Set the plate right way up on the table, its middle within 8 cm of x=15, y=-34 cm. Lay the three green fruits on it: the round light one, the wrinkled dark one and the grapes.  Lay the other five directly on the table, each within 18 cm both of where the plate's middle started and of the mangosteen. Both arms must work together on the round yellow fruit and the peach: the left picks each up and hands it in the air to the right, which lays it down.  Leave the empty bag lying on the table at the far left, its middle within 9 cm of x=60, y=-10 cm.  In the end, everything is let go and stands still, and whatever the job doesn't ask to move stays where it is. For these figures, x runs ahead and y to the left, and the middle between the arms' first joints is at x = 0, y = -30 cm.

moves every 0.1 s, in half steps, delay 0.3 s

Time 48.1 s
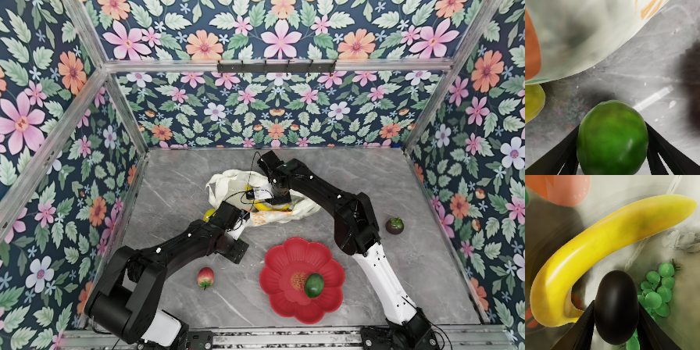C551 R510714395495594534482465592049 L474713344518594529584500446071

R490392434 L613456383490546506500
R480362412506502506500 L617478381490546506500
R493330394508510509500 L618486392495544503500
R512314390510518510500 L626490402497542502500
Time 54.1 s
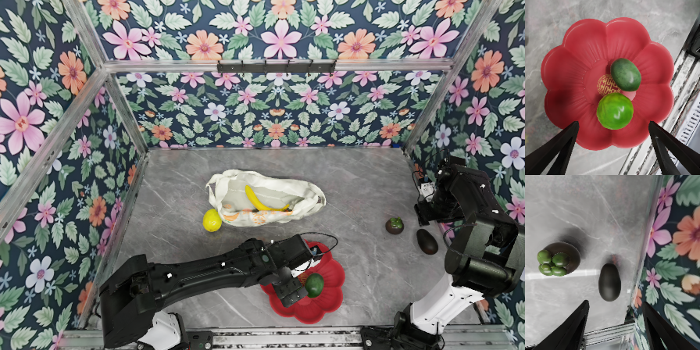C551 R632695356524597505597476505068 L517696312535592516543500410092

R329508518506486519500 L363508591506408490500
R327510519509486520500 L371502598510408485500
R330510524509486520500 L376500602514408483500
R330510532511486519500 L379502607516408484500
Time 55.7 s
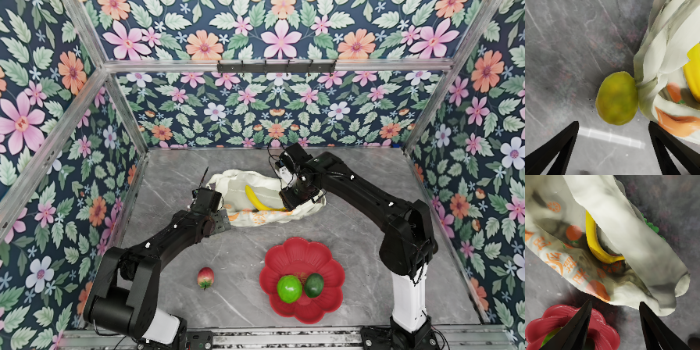C551 R518688373484595528581497558061 L453707361494588548595490529092

R448596546502500508500 L501492506
R463560537505502509500 L500492504
R471528530508502509500 L502494503
R478512522507502508500 L502494503
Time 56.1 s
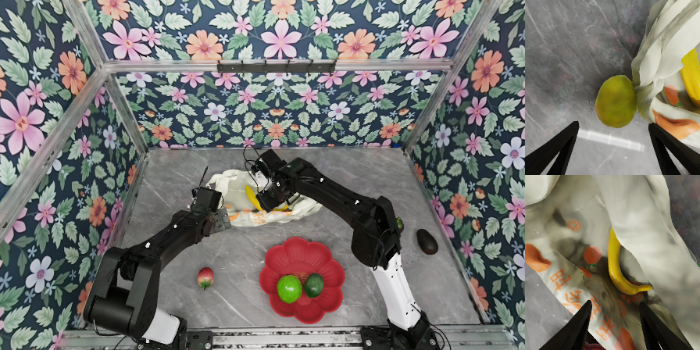C551 R502699377479594527577499563061 L452707362494587550595490530092

R483514519504502507500 L502494503
R486514515503502505500 L502494503
R486514515501502506500 L502494503
R486516512 L502494503
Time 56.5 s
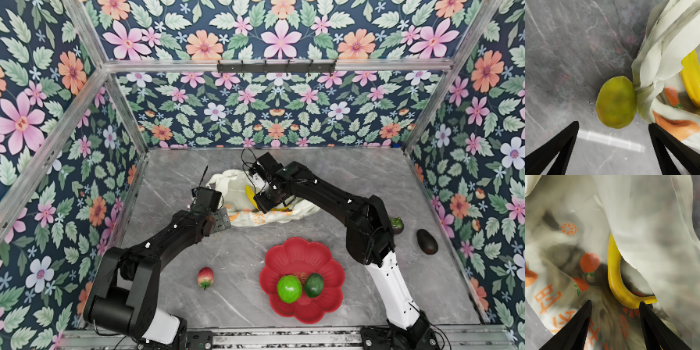C551 R500703380478593529578499563061 L452706362493586550595490530092

R492514509 L502494503
R496506505 L502494503
L503496501
R499494503
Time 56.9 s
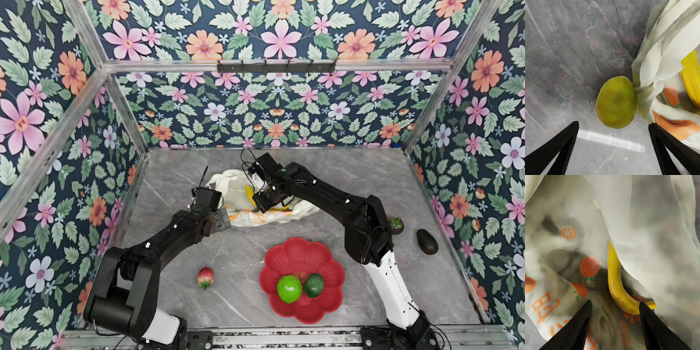C551 R498704381477593530578499563061 L452706362493586550595490530092

R501496502
hold
hold
hold
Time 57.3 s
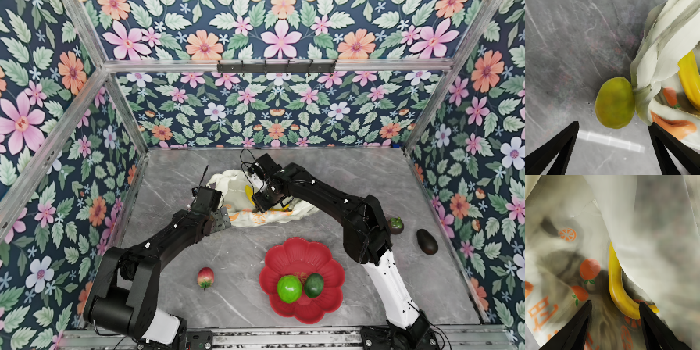C551 R498705382476592530578500563061 L453706362494586550595490530092

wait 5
R494518506 L501502502498508505495
R486536512502498499500 L500504504499518510495
R480560521 L502514515498528517500
R475580525 L502524524497538523500
R475578525 L500540532496530518500
R477564524 L498552538497522511500
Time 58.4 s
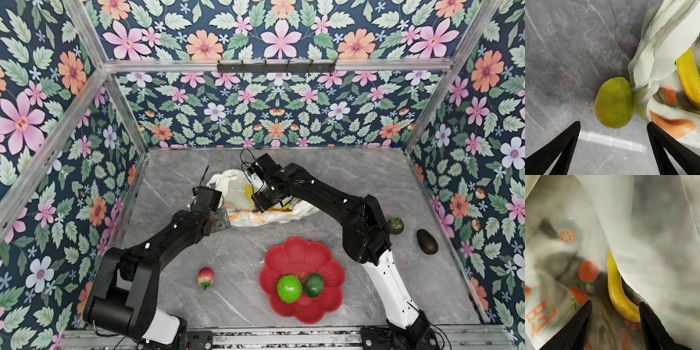C551 R497707383476592530578500562061 L453706362494586551596491526088

R483534519504496503495 L500554537498514505500
R487510514504496503495 L498550538501508502500
R492502507503496501490 L498534529502506499495
R496506505502496499490 L500522521502504499495
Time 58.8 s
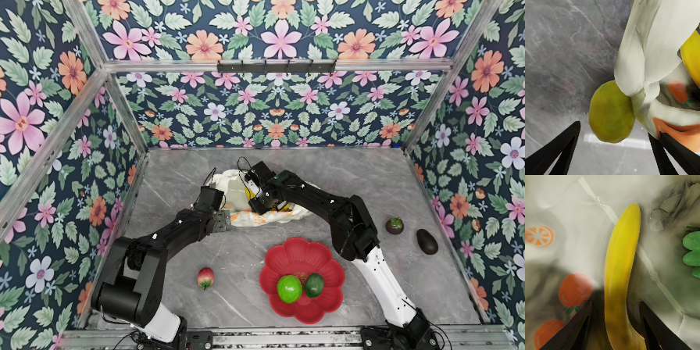C551 R494719385477593529578500562060 L453711365493586550599499514088

R498512501499496498490 L501512513502504499490
R500512500499496498490 L500512509499504498492
R500512500499498498490 L498516505497504499490
R500506500500498500490 L499516503496504500490
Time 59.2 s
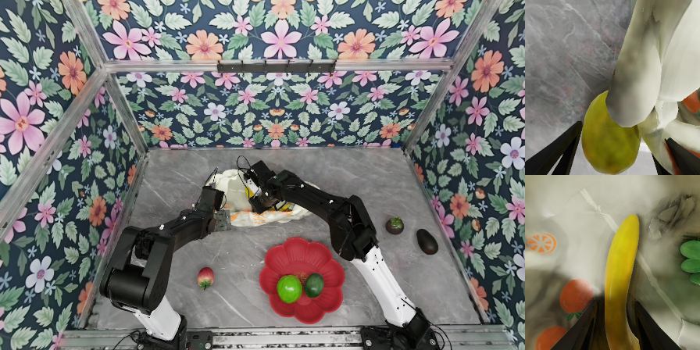C551 R493718387475592530578500562047 L453714369494586551599500512082

R500504500500500500490 L499514503496502500490
R500504500500500500490 L499508503497502499490
R502504499500500500490 L499502503499502498490
R502504499500500500490 L500502500500500500490
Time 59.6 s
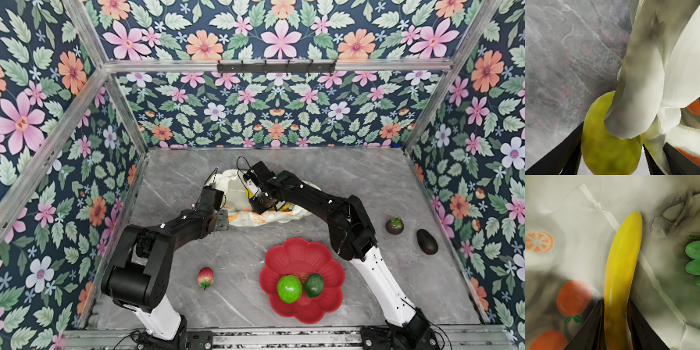C551 R493719387476592530577500563033 L453715369494586551599500512068

R502504499499500498490 L500502500500500500490
R503504496499500498490 L499502498500500500495
R503504496499500498495 L501502497500500500495
R503504496499500498495 L501502497500500500495
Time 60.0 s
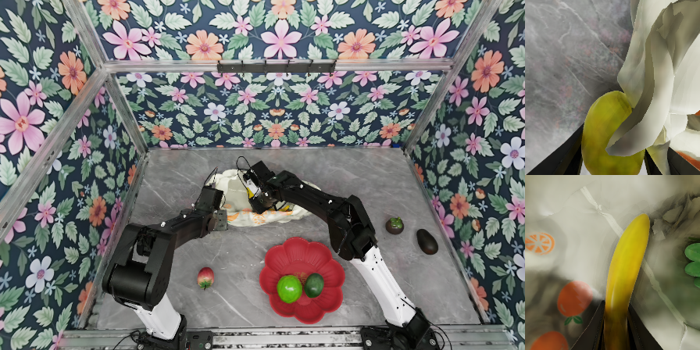C551 R493719387475592530577500563026 L453716370495586551599500511064

R503504496499500498495 L501502497500500500505
R503504496499500498505
R503504496
R503504496
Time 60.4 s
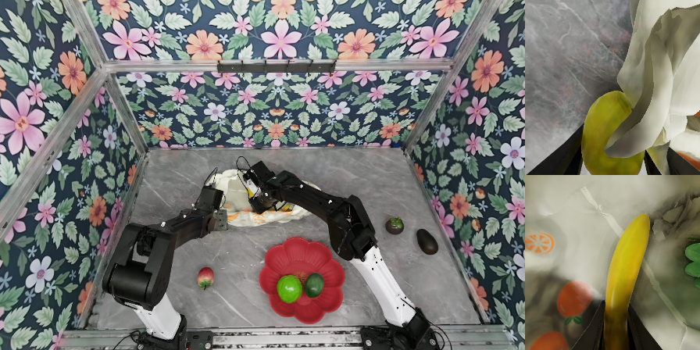C551 R493719387475592530577500564026 L453716370495586551599500511064

R503504496
R503490496 L500502496
R503476496 L498502497
R501452490 L498504497
R499426482 L498502497
R500386475
R499348470
R522320458506508506500
R545298449508514507500
R595336437508530507500 L497482486
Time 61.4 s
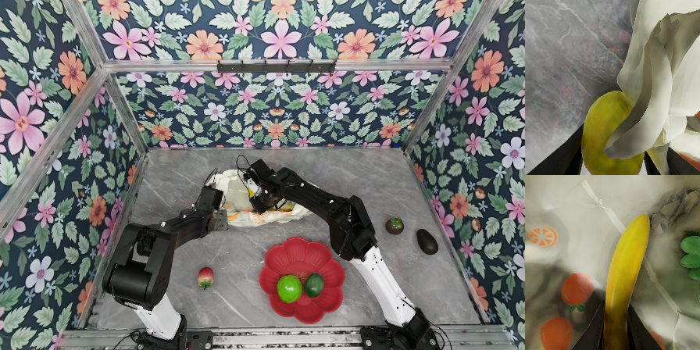C551 R494716385478594527577500564026 L453716370495586551599499511064

R635394431506542503500 L494460473
R659452429504552503500 L497418454
R656470451510558506500 L503382443
R649470467517560509500 L532358447500502500500
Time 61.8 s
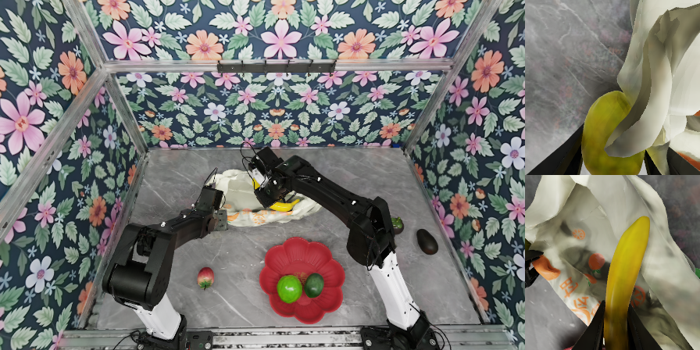C551 R502695375479594528580500560026 L453715369495586551599500511064

R644464467521558509500 L561350457499506498500
R642464466521558509500 L598372470502526495500
R645470464520558507500 L614400470502544492500
R648480461517558506500 L625434473503562489500
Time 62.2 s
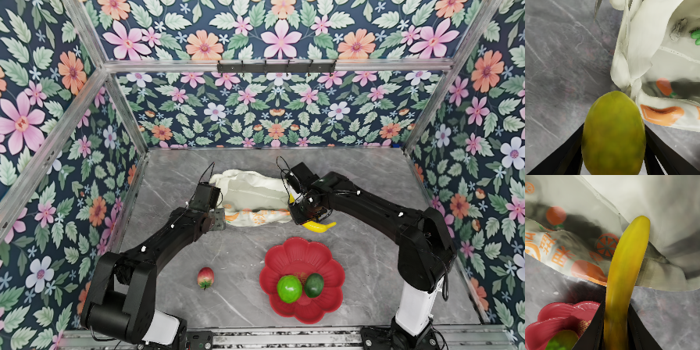C551 R530696361490596528593499538026 L456698363497585553600499508064

R651488459515556503500 L637446483508576486500
R651494454514554501500 L647448493514586480500
R653498453514554501500 L657448501518590479500
R631532460513546499500 L665446508520594475500
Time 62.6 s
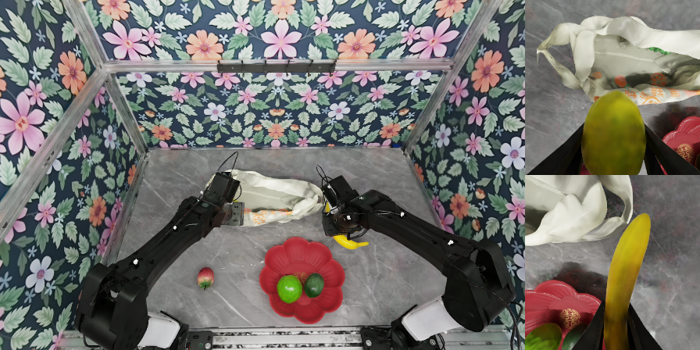C551 R552696352496595532599499515026 L471686360510584554599495489064

R609562469512538500500 L671442510524596473500
R560584489511522499500 L665438508525594470500
R525582511513510499500 L660436504525592470500
R500556532519502501500 L635438500524580473500
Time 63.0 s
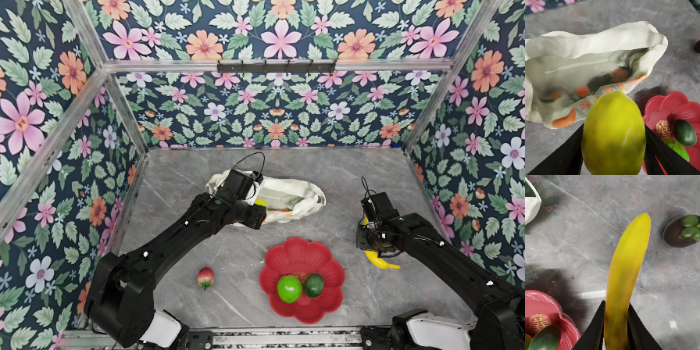C551 R579701341506594534599499483026 L494682359540580544583487446064

R496538541521502500500 L613444496520568475500
R496510541521502500500 L574452493516546480500
R496492537518502499500 L547458494512530484500
R497488527513500499500 L529464495509518488500
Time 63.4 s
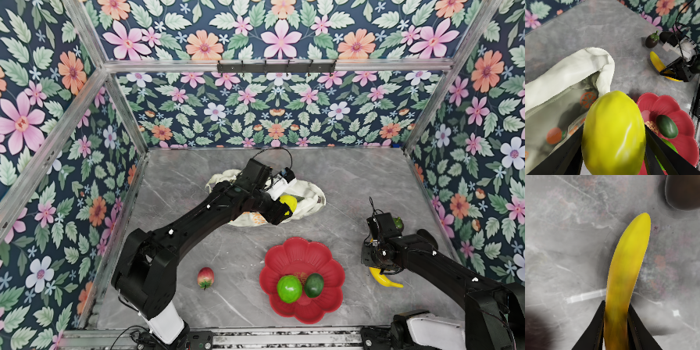C551 R585717335510595530597498477026 L513679360561574529557484420064

R499488519509500500500 L524464498508512489500
R501490513508502498522 L522468499506510490500
R501490511506502499522 L521468500507508492500
R503490510505502497514 L519472501505506493500
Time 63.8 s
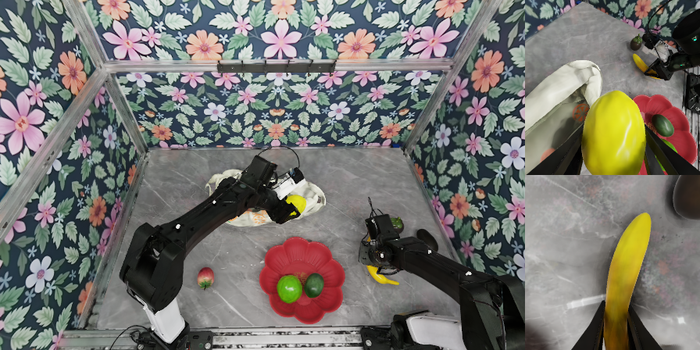C551 R584719339509593535597500477026 L520678359569569521543485411064

R502492508 L512484500504504495500
R501492506 L505494502
R501492506
R501492506
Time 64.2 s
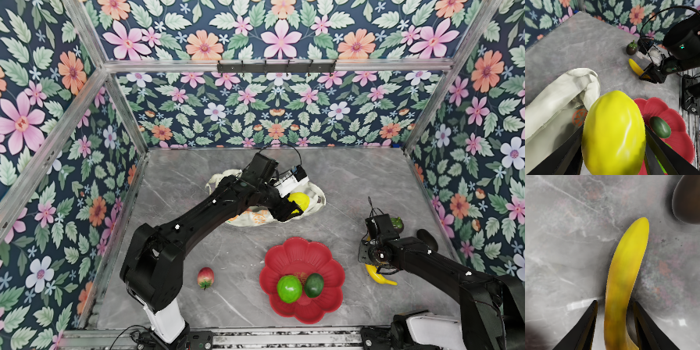C551 R584719340509593536597500477046 L522674359572567520539485409064

R500494504
R500494504
R500494504
R500496504
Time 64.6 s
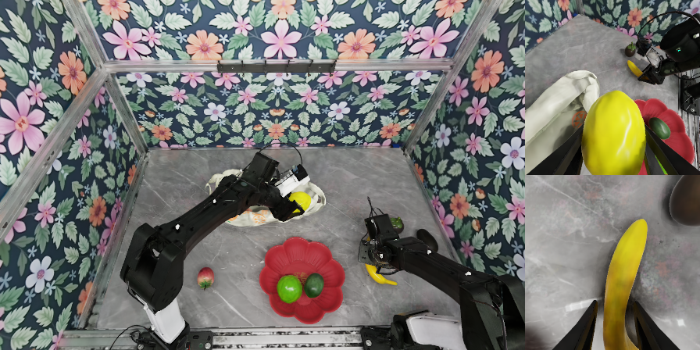C551 R585719340510592537597499477047 L523673359572566520539486409064

R499496503
R499496503
hold
hold
hold
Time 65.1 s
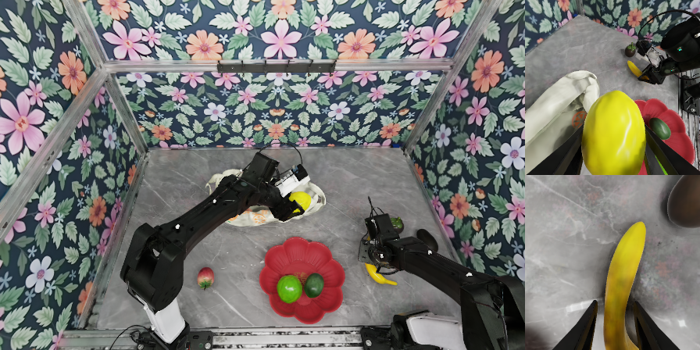C551 R585718340510592538597499476047 L523673360573566520538486409064

hold
R499478494
R497454490
R494408485502496499500
R491382475501492497500
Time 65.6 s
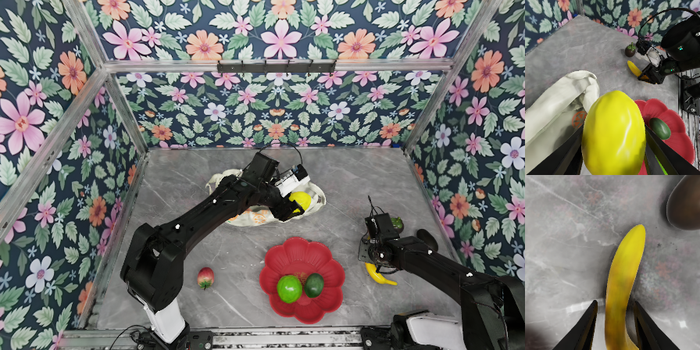C551 R585718341510592538597499476047 L523673360573566520538486409064

R478394473513470486540
R467422475522452474540
R461464480529438465530
R462480498536434459509
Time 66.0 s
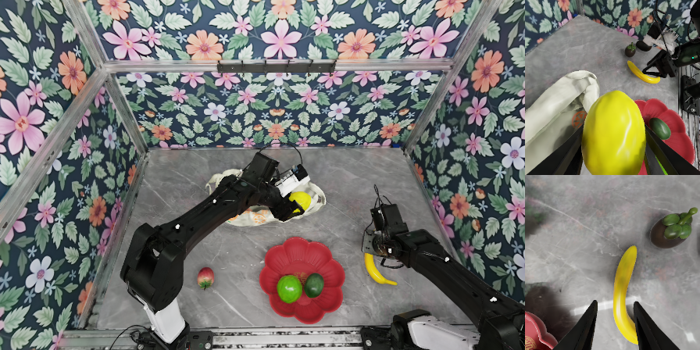C551 R583703343508589545597503477047 L523673360573566520538486409064

R463492512543434458505
R456482527551430460500
R449470536557428463500
R443462541563426465500
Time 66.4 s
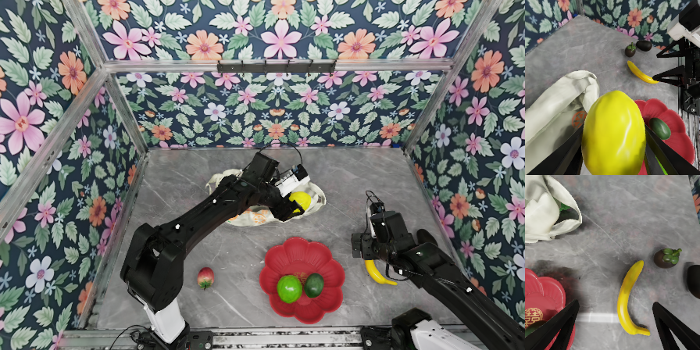C551 R575691340501577563599492508094 L523673360573566520538486409064

R435458539564424466500
R427454537565420468500
R421448535567416469500
R420446533569414468500
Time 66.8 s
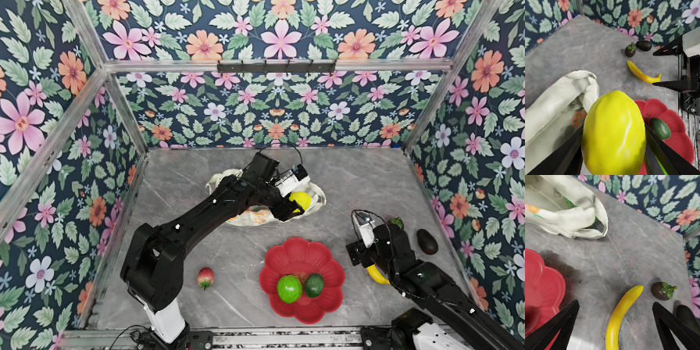C551 R570689343489560579589470535094 L523673360573566520538486409064

R417444528570414470500
R414442523570410470500
R411440518573408470500
R412438511576408471500
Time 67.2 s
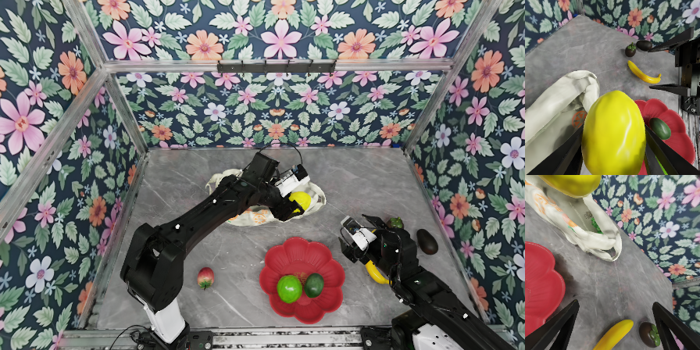C551 R562684348468542585566446552094 L523673360572566521539486409064

R411436504578406472500
R413428501579406474500
R416414501583406476500
R417414499586406477500
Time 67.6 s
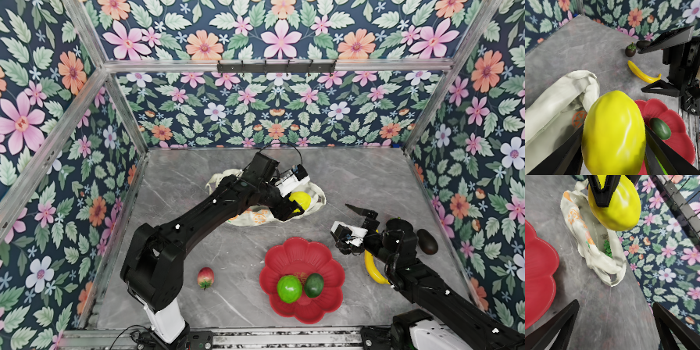C551 R553683353442530575536426557094 L523673360572566521539486409064

R408434496580410475500
R400456497573412475500
R393480498554436481500
R391502497533458489500
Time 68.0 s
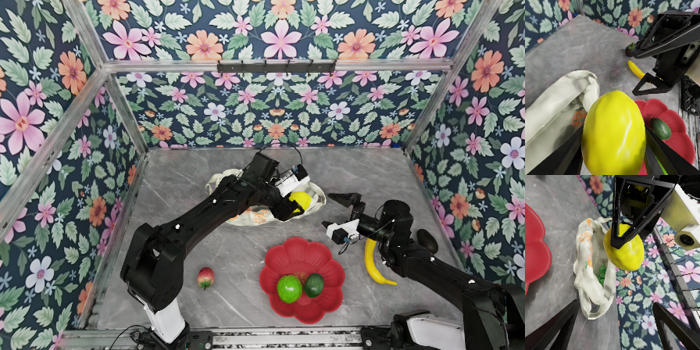C551 R542674357418518554505408539094 L523673360572566521539486409064

R408520492515476494500
R430518505508488498500
R461506513509496500500
R481498511510500501500
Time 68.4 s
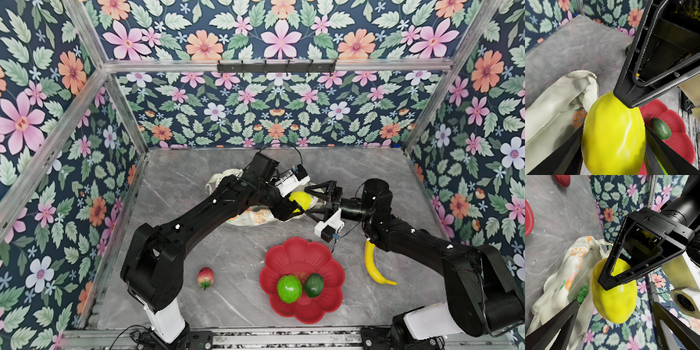C551 R526670359406516531488402516094 L523673360572566521539486409064

R493498504508500502500
R496498500505498502500
R495502498505496502495
R494502497503496501495
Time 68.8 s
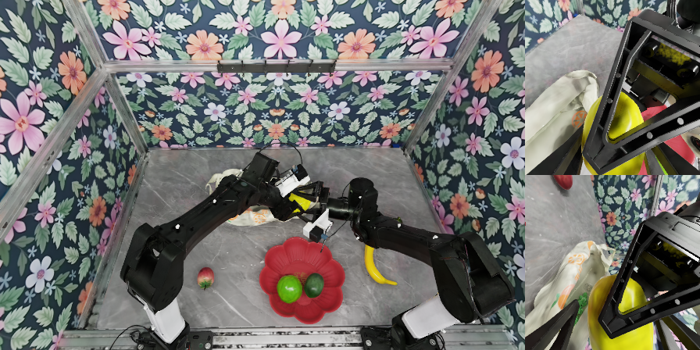C551 R520672360406517529487402514094 L523673360572566521539486409064

R494504497503496501490
R495504496503496501490
R498502497503496501490
R500502496500498500490
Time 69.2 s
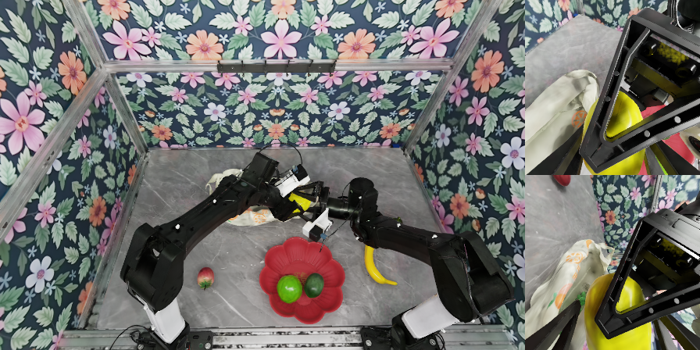C551 R519672361406516530487402513088 L523673360572566521539486409064

R500502496500498500490
R500502496500498500490
R500502496500498500490
R500504496499498498490
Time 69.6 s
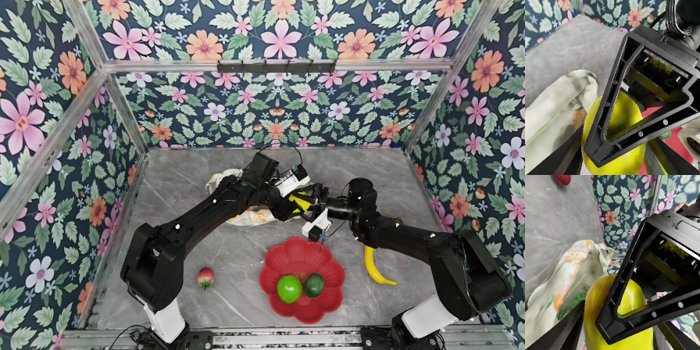C551 R519672361406515530488401511073 L523673360572566521539486409064

R501502497497498499490
R501500497498498501490
R500500496498498501490
R500500496498498501490
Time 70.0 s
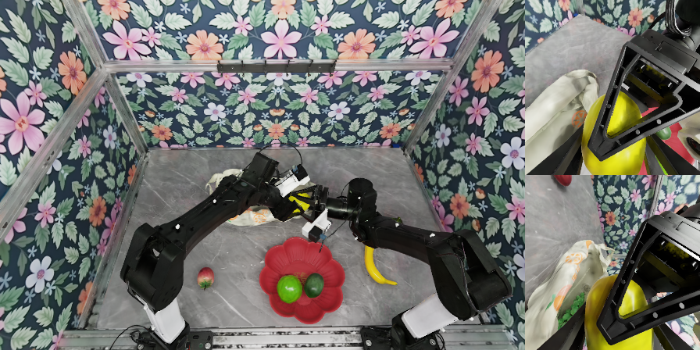C551 R519672361406515529487401511063 L523673360572566521539486409064

R500500496498498501495
R501500497498500501495
R500500496498498501495
R501500497498498501505
